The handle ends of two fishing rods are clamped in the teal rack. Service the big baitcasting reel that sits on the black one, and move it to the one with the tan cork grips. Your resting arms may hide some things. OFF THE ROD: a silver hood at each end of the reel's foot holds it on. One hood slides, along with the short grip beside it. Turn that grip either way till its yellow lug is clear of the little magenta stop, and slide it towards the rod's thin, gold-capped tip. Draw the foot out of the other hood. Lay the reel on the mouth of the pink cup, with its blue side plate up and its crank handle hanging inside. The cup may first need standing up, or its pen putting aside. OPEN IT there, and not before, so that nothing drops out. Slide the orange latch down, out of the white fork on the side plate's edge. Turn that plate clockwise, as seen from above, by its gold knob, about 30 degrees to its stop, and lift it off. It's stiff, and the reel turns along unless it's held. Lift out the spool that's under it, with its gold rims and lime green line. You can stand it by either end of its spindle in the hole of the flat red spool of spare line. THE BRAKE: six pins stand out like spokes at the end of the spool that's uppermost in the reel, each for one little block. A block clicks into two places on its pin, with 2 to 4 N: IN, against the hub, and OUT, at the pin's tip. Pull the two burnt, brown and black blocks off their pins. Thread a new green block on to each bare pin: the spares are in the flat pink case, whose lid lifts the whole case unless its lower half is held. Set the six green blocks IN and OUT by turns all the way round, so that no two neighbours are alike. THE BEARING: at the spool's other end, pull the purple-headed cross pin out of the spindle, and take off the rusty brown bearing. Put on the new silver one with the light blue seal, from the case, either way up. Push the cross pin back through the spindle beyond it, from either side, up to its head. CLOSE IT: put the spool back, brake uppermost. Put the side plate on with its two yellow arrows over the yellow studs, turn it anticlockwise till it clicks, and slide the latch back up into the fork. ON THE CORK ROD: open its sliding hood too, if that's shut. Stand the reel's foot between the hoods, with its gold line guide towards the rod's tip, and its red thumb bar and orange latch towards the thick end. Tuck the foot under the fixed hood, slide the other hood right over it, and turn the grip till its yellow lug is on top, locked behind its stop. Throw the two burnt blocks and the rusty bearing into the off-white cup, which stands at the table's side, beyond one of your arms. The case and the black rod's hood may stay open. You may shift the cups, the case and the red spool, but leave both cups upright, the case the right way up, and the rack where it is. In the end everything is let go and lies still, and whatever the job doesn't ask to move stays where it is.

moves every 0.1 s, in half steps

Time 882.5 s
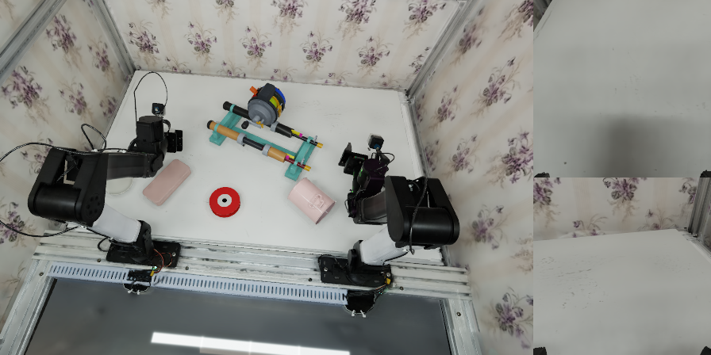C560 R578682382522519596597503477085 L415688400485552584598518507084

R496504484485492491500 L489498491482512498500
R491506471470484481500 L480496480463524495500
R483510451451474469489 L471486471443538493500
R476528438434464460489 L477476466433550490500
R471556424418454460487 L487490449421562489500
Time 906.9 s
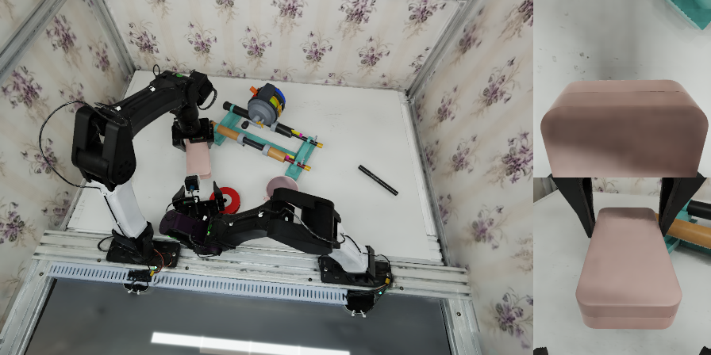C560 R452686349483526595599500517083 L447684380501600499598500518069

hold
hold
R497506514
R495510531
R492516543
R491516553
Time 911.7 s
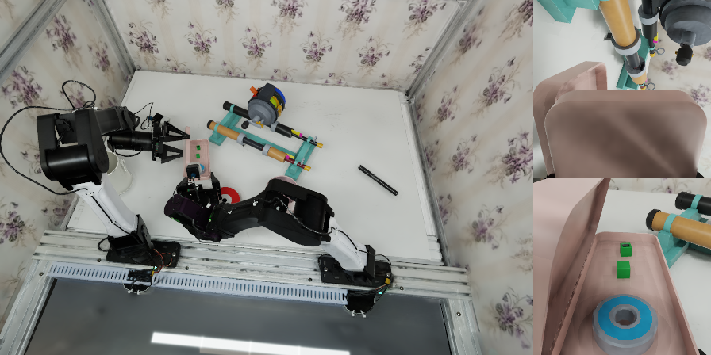C560 R451690359483527595598501517070 L440679380593532516530406517069

L498492496520506496500
R498502502500498498490 L498496496518506500500
L496498496516504502500
R496502500498496498504 L496500496515504505500
R496504500 L496502496513504505500
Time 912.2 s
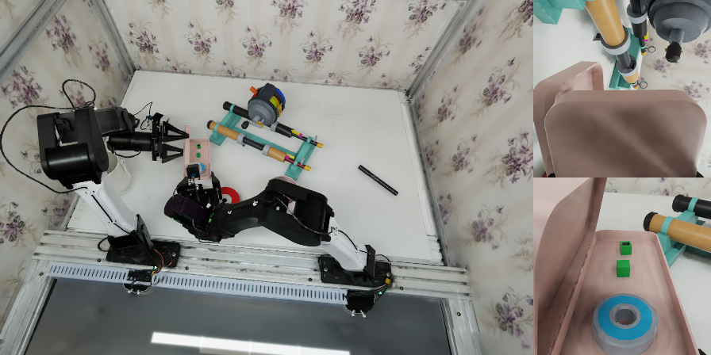C560 R451689359484526595599501517070 L440678380594529517527405514069

R498504500 L498502496513504505500
R498504502498496498490 L498502498513504505500
R498504502 L498504498513504505515
R498504502498496498504 L498504498511504505515
R496504498 L498502498508502503510
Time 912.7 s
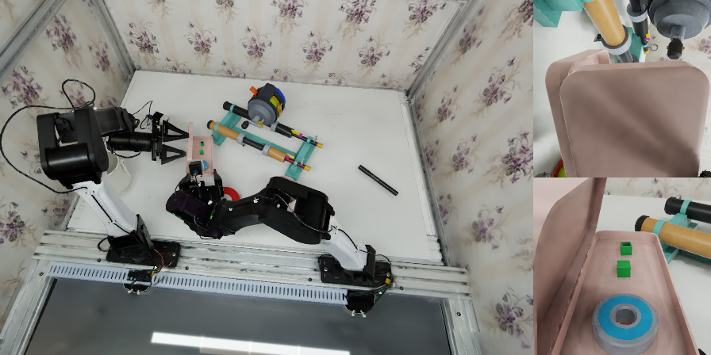C560 R453689363487525596599501513070 L440678379594530516529405508083

R484506483496492498500
R482506478496490498490
R482506478496490498490 L500496500
R484506481496490498504 L500496500
R487506487498492498500 L502494500
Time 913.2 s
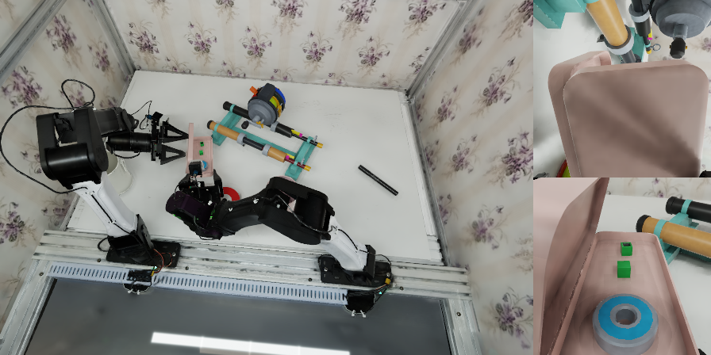C560 R452689361485526596599501515070 L439679379594531517530405507083

R491506491498494498500 L480486496498500500500
R495504494498496498490 L457478492498498504500
L465464491503496530500
R502502504500500498504 L487460489503498556500
R504500504 L513452487505496576496
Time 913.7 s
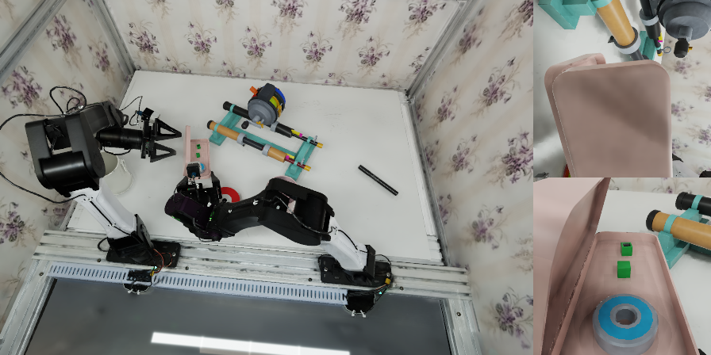C560 R450690360482527595598501518070 L435674377588544519544410506083

R504500504 L517452492508492586495
R504500504500502500490 L507464505505484590494
R504500504 L498474516503476592500
R504500502500502500504 L494478523507472594493
L492478519509470594494
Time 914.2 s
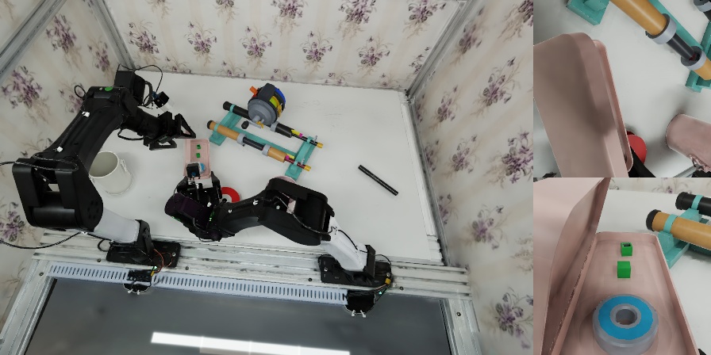C560 R451690360483527595598501518070 L443666374553582521584446500073

L492480517513470595490
R502498502500502500490 L490480517515468595493
L490484517517468597489
R502498502500502502504 L488490517517466597492
L484492520519466597488
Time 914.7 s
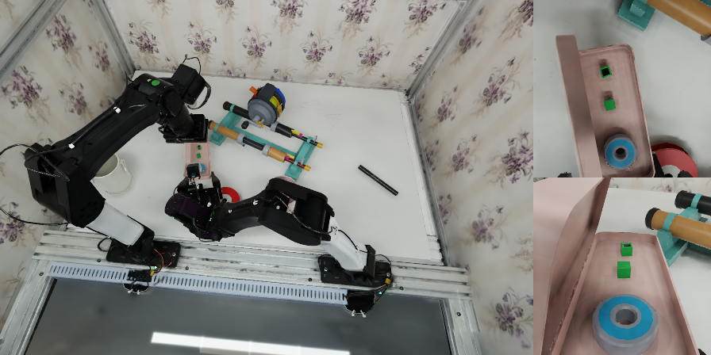C560 R451691360483528595598500518070 L450665373500596527600499501056

R500496500 L482486518523468596491
R500496500502500502490 L464494526523472572488
R500496502 L451504531521476548492
R500496502502500500504 L450496527519482526500
R500496500 L462494520516488517500
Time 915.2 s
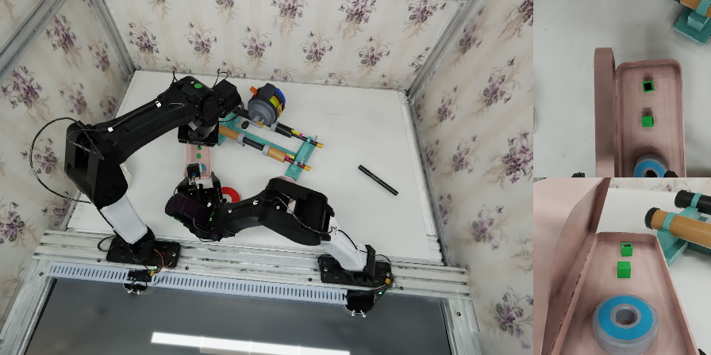C560 R451691360483528595598501518070 L448667375466589531594532510043

R500496500 L479492514513492511500
R500496500502500500490 L487492513511494509500
L489488513511494507500
R500496500500500500504 L489488513511494507500
L493490511509496505500
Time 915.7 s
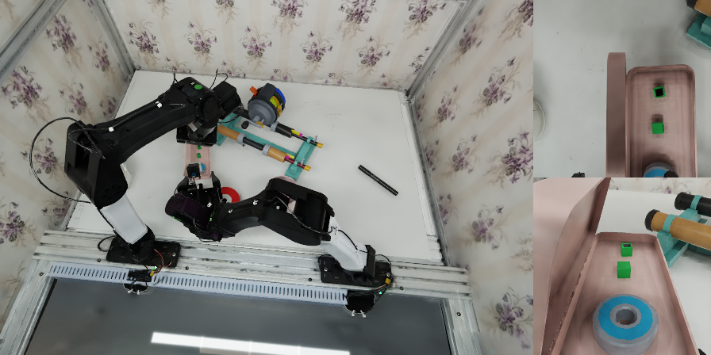C560 R451690360483527595598501518070 L446667376462587533593535513043

L497492508506498503500
R500498500500500500490 L499496506
L502498504
R500498500500500500504 L502498504
hold
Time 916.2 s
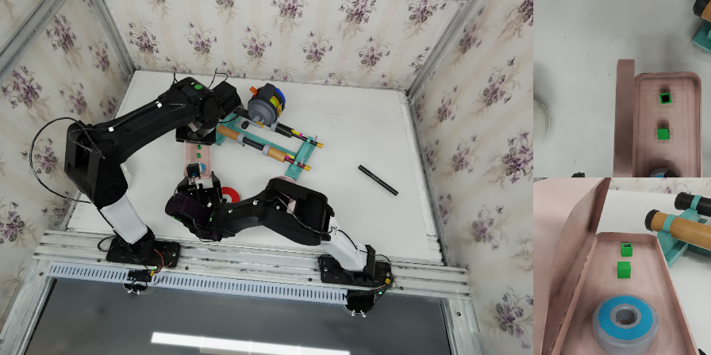C560 R451690360483527595598501518070 L445666377461585534592536515043

hold
R500500500500500500490
hold
R500500500500500500504
hold
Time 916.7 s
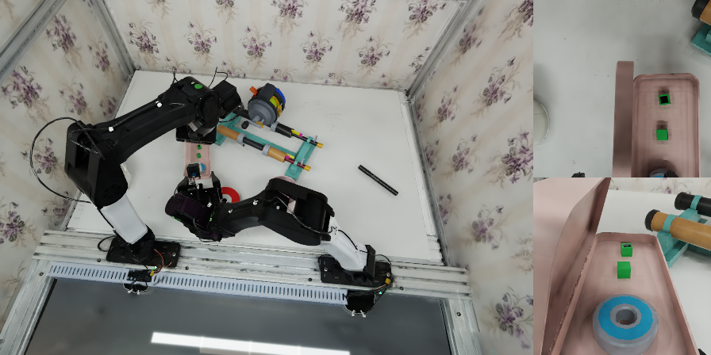C560 R451690360483527595598501518070 L445666377461585535592536515043

L496512504
R500498500500500500490 L493520507
L487530511496500500500
R500500500500500500504 L485538509494502501500
L487542509494502501500
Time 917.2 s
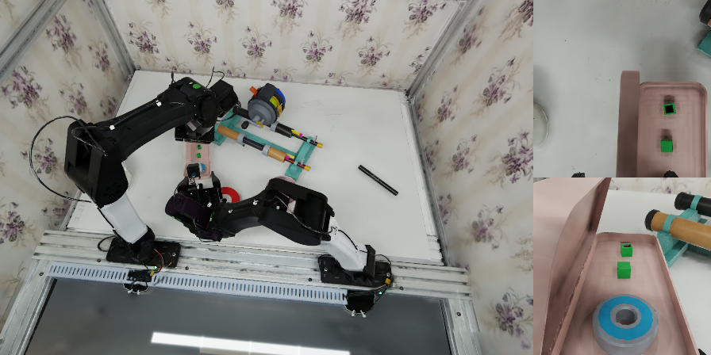C560 R451690360483527595598501518070 L443668379460585534592536516043

L489542509494504501500
R500498500500500500490 L495532507494504501500
L498524502494504501500
R500500500500500500504 L502516498
L501514494
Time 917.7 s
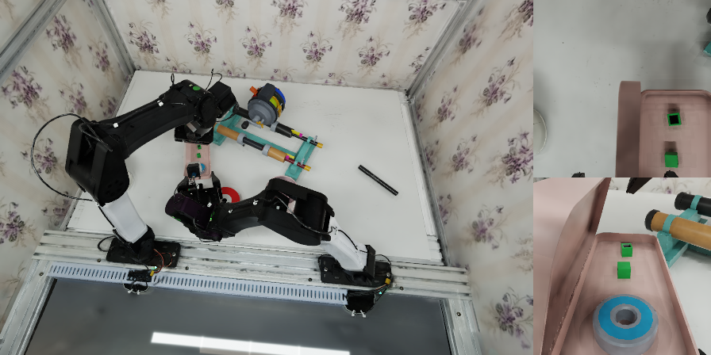C560 R451690360483527595598501518070 L442671381460585533592537515043

L501514494
R500500500500500500490 L501514494
L501512494
R500500500500500500504 L501510494
L502506496
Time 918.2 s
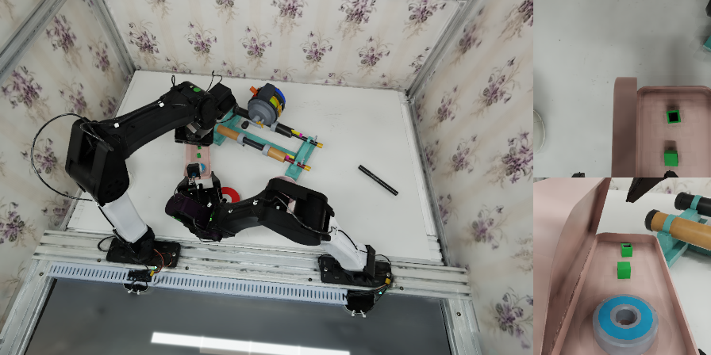C560 R451690360483527595598501518070 L442673380460586532592537514043

L500502498
R500500500500500500490
R500500500500500500504
L500498500502500500465
L500498500502500500465
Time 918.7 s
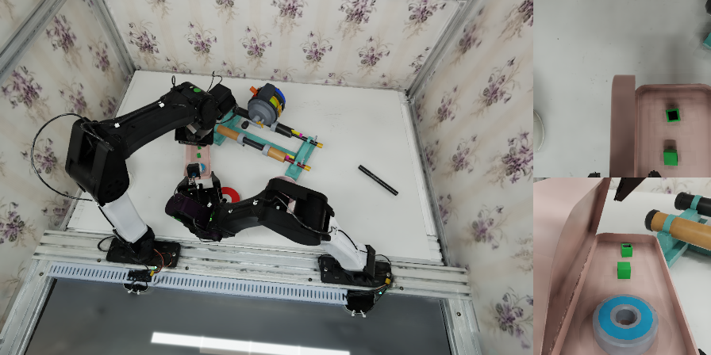C560 R451690360483527595598501518070 L442673380460586532592537513019

R500500500500500500490 L500500500500500500483
L500498500502498498495
R500500500500500500504 L500498500502498498495
L500498500502498498495
hold
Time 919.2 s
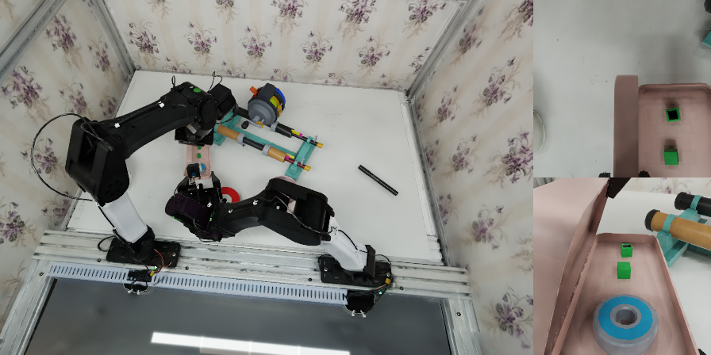C560 R451690360483527595598500518070 L442673380460586532592538512014

R500500500500500500490
hold
R500498500500500502504
hold
hold
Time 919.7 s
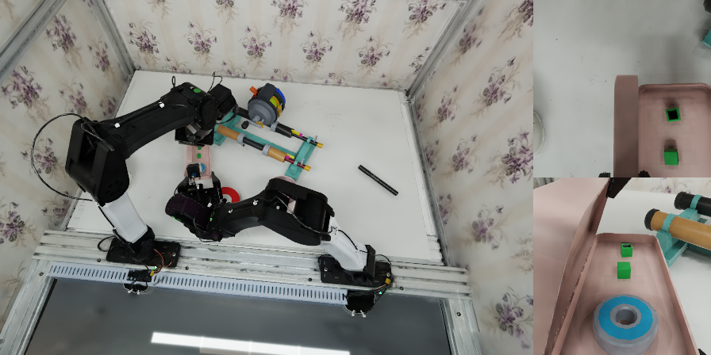C560 R451690360483527595598500518070 L442673380461586532592538512014

R498498500500500502490
hold
R498498500500500502504
hold
L490496499504496480490
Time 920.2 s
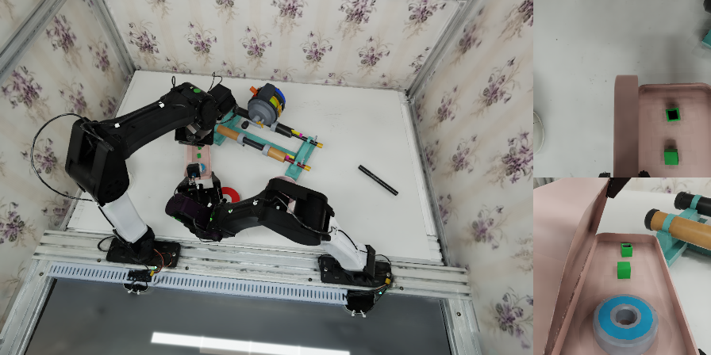C560 R451690360483527595598500518070 L442673380461586532592537512014

R498498500500500502490 L480494498508496459490
L474494498511498443504
R502496504500504502504 L478494502514500434500
R507498507 L487498507512504439490
R509500509 L491502509513506443490
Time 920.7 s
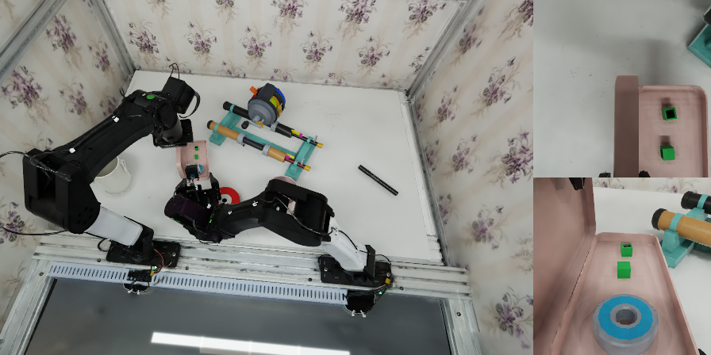C560 R450690359481527594598501520070 L435673377493593537598500521013

R509500507500504500490 L501502510509510463504
R507500507 L509500511506510479500
R507498507500504502504 L515496513505510491490
R505498508 L513496511504508496490
R502498504500502504490 L509498509504506498504
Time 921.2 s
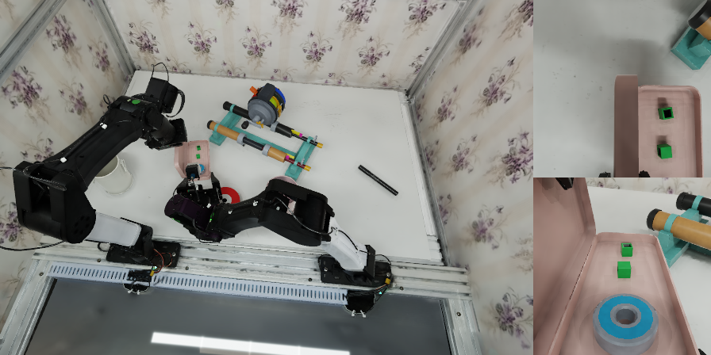C560 R451690359483527595598499518070 L434673378504592539597488519013

R500500504 L507498507502506498500
R498500502500500504504 L505498508502506500490
L505500506
R496500500500500502490 L500500504500502500504
hold
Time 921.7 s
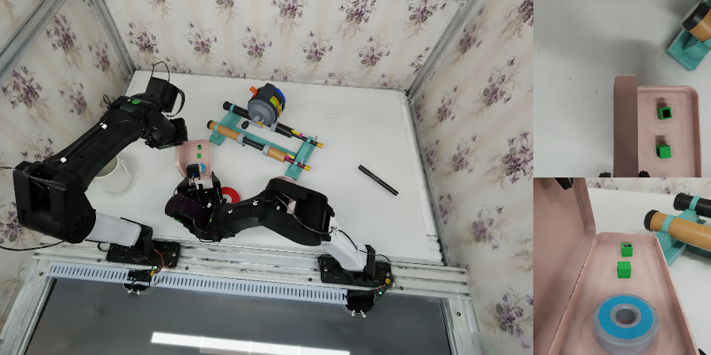C560 R451690360483527595598499518070 L435673378505592540598487518013

R496500500500500502504
L500500502500502502490
R496500498500498502490
R496500498
R496500498500500502504
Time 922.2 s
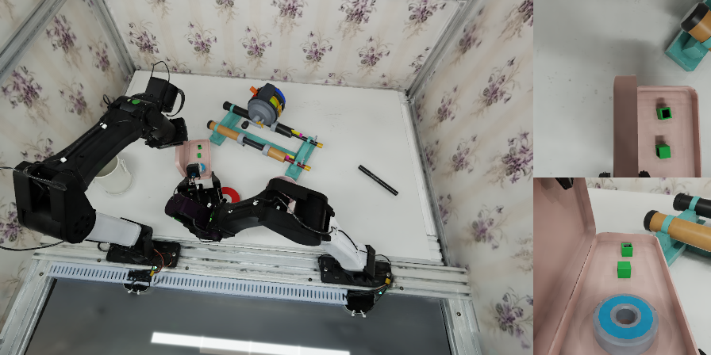C560 R451690360483527595598499517070 L435673379506592540597486518014

hold
hold
R496500498500498502490
R496500498
R496500498500498502504
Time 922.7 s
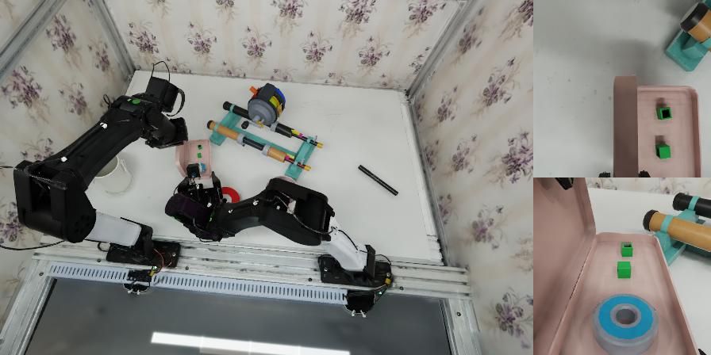C560 R451690360484527595598499517070 L435673379506592540598486518014

R496500498
R496500498500498502490
R496500498
R496500498500498502504
R496500498
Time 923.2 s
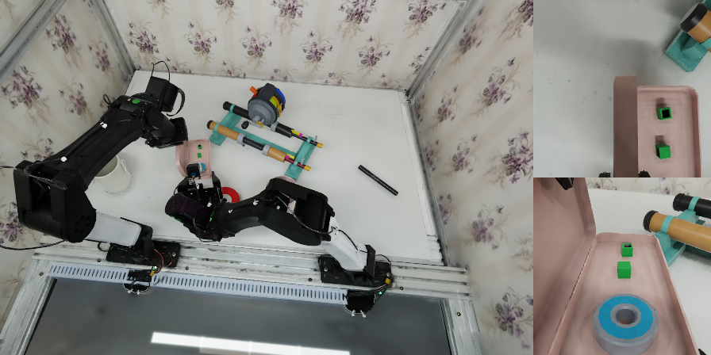C560 R451690360483527595598500517070 L435673379506592540598486517014

R496500498500498502490
R493504495
R493506493498498500504
R493506493498498500515
R493506493498498500515
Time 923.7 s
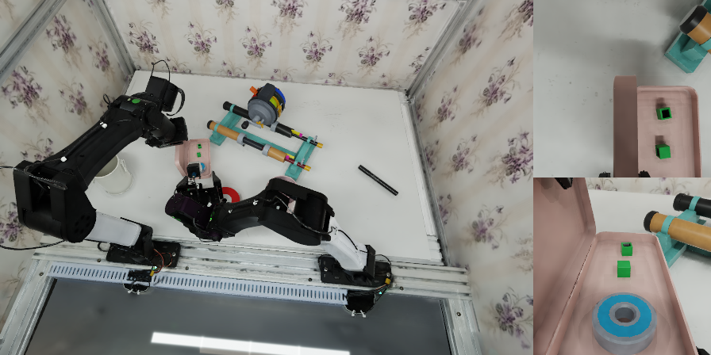C560 R451690360483526595599502517078 L435672379505591541598487516014

R493506493500498498511
R495506492 L501504494
R495508492499496494500 L499506492
R497508492499496492500 L499506492
R497508492499498492500 L499506492
R497508494499498492500 L501506492
R502502478499498492500 L501506492
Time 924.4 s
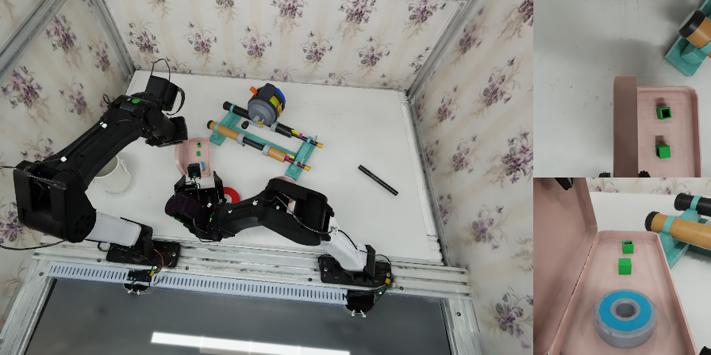C560 R450690360483526595598504517083 L435672380505591541598488516014

R506498461499498492500 L499506492
R514492438499500492500 L500504496
R523486423499500490500
R529486427497500488500 L501496510
R532490437496500484500 L502492516508498499490
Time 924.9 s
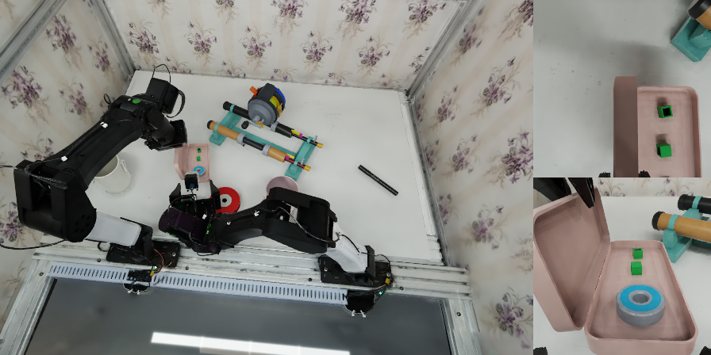C560 R449685349480524595598509518084 L435674377505593536598488517014

R532504461496500482500 L502492516508498499490
R536518482498502478500 L501494514508500499490
R535522493498502476500 L501494510
R534522495498502476500 L499496506
R530520495498502476500 L498498502
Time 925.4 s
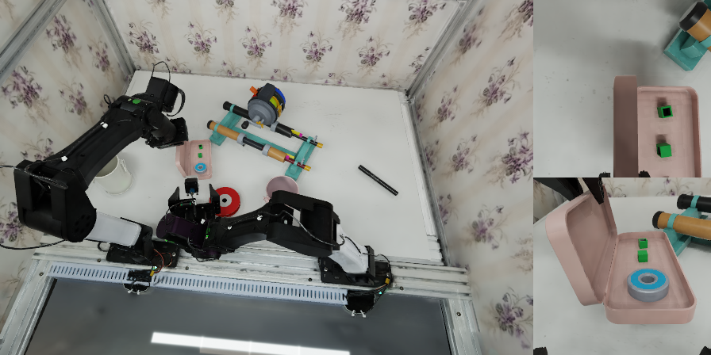C560 R450685346480524595598510518084 L436673379506592539597486517014

R529518493498500476500
R526516494498500478500
R520512494498500482500
R512506495499500488500
R506506497499500492500
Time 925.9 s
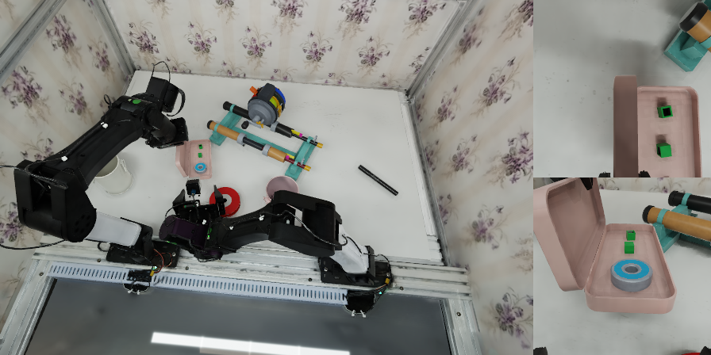C560 R453687346483527595598501517084 L435673379506592540598486517014

hold
hold
hold
hold
hold
R519488510493496493500 L476504504504508500490
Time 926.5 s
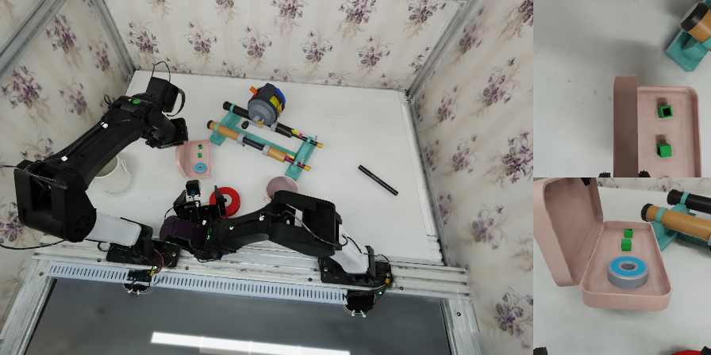C560 R454687346483527595598500517084 L435673379506592540598487517014

R538478520484494483500 L455512510506516497490
R570462534471486469495 L422522520512530495490
R589454546460482458495 L409524531518544494490
R607462552451474446493 L409526537523554492490
R613476547442468437495 L420522542525562492490
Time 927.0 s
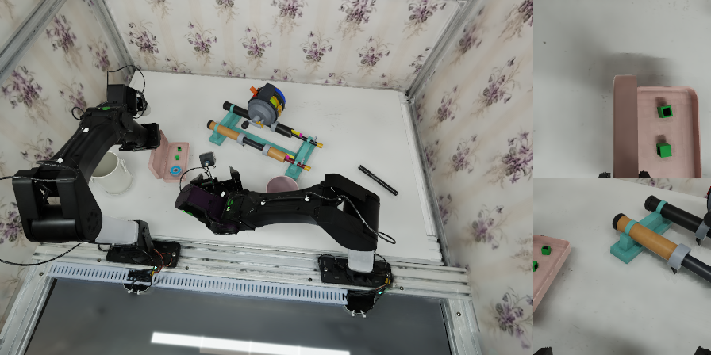C560 R469672354484544588597489523077 L414679381511590543599485506014

R615500545436458438493 L453530539523556492490
R615512543428452441495 L481542532517548492490
R607514548425446453493 L508544521513536493490
R599510549422442465495 L518538516511524493490
R589514546424440483493 L515530515509514493490
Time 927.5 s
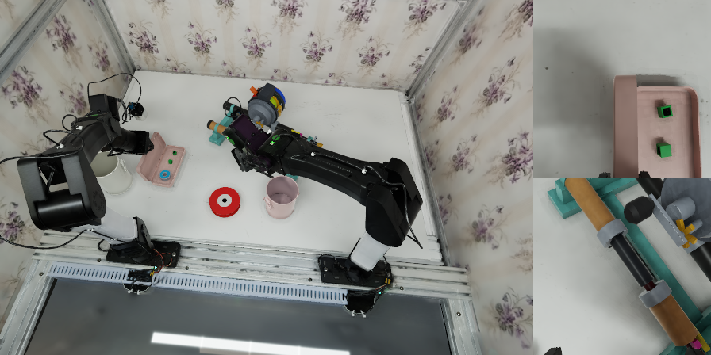C560 R495667372488577562586478545066 L408688384521587544598484485014

R582516542425438495495 L511526515507508493490
R563528532434440506494 L509516515507506491490
R544538524441444512500 L507512511503504492490
R532542515448448519495 L508510503499504492490
R524534520454454526500 L508510501499504492490
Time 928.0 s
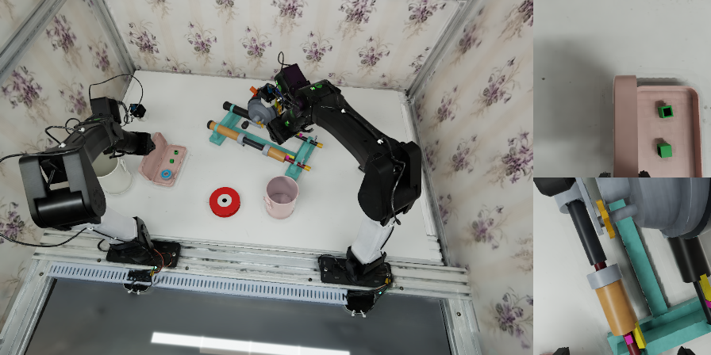C560 R513668385475592531575498566058 L408690385522585547597485483014

R532530541460456540494 L508510501499504492490
R546534562463460550500 L508510501499502492490
R547544576470464563494 L508510501497502494490
R542550578475466571495 L508508501
R527548570483468576494 L506508497
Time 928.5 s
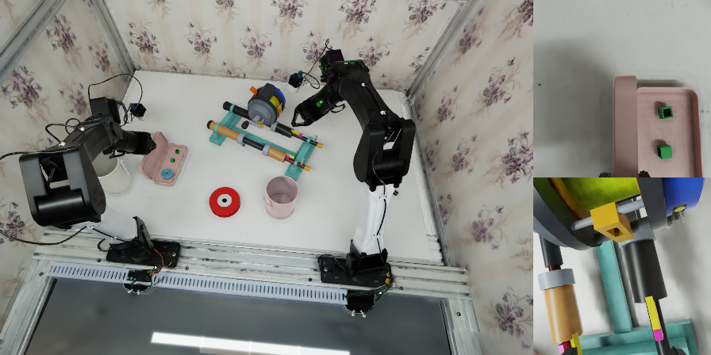C560 R528675403449585512563527573049 L408690386524584548597483482014

R517538569489472577500 L504508496
R496536543492476565500 L503508494496500498504
R478534522493482555500 L503508494
R457532492494484541500 L503508494496500498490
R448532483495488531500 L503508494
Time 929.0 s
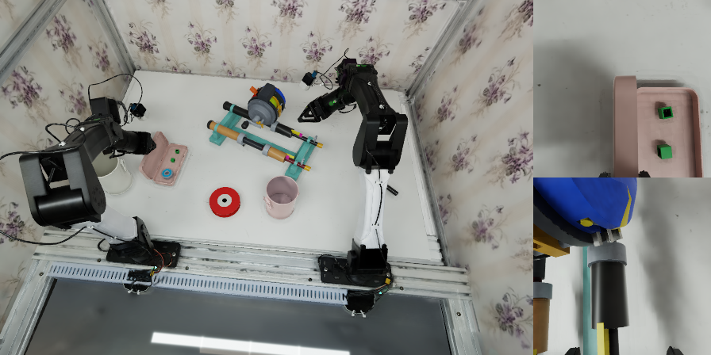C560 R531684412429570505548544576047 L409690386524584548597483482014

R456526486496492524500 L503508494
R465510493500492520500 L503508494
R476490502504496520500 L501508494
R482486504502498518500 L501508494496500498504
R484488500500498518500 L501508494496500498490
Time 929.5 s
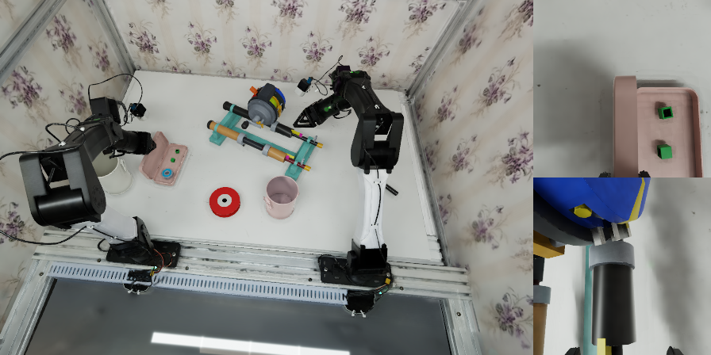C560 R528687411427568503545545577047 L409690386524584548597483481014

R486488497498498518500 L501508494496500498495
R488490497498498516500 L501508494496500498495
R490494497499498512500 L501508494496500498495
R496498498499498508500 L503508494
L501508494
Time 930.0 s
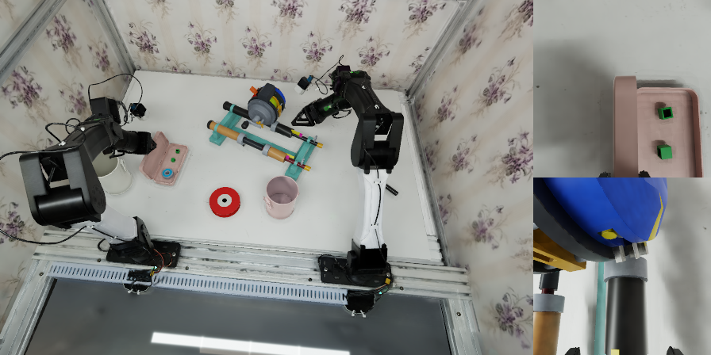C560 R526685411422563502541548578047 L409690386525584549597482481014

R502506500 L501508492
R502508500 L501508492
R502508498 L501508492
R502510500 L501508492
R502510500 L501508492
R502508500 L501508492
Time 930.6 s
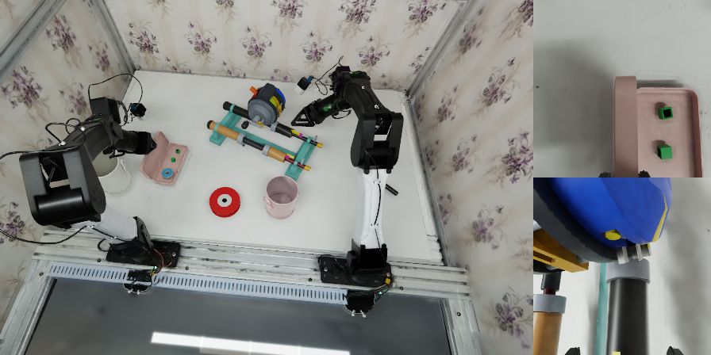C560 R526686410422562502540549578047 L409690386525584549597482481014

R502504500 L501508492
L501508492
L501508492
L501508492
L501508492
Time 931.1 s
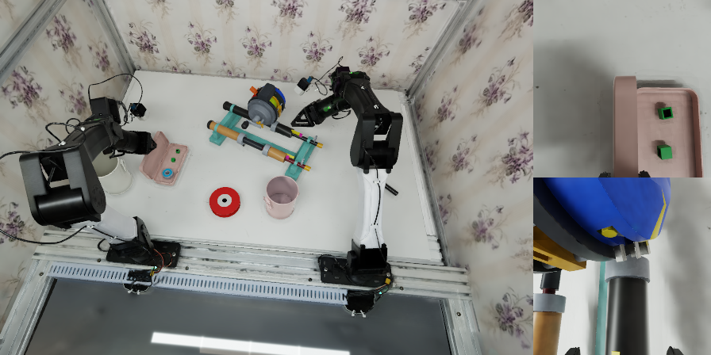C560 R526686410422562501540549577047 L409690386525584549597482481014

L501508492
R496510496 L501504492
R491520493 L499502492
R491530491 L499502492494500501514
R487528491500500498500 L499502492494500501506
R484518496 L499500492496500500515
R480516496 L498492496500500502510
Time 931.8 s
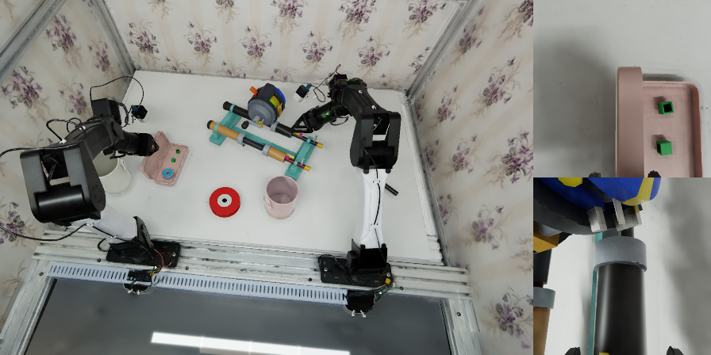C560 R525693408422562499540551576047 L409692385526585546596481482028

R479520492 L498488498502500502507
R479516492 L498488498
R484500500506500499500 L493470491
R488486505508500499500 L486454483
R491478507508500499500 L484444479
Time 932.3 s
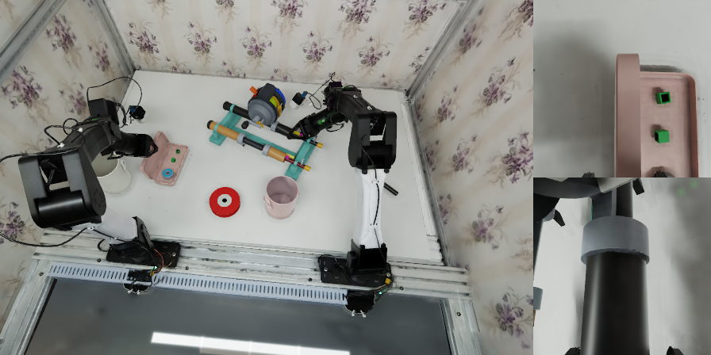C560 R523698406422562498540553575047 L408689383525585545597481482032

R493478507508500499500 L484442481
R492478505508500499500 L493460489
R492478505508500499500 L499478494
R492480505508500499500 L504488500
R496482502 L502488504
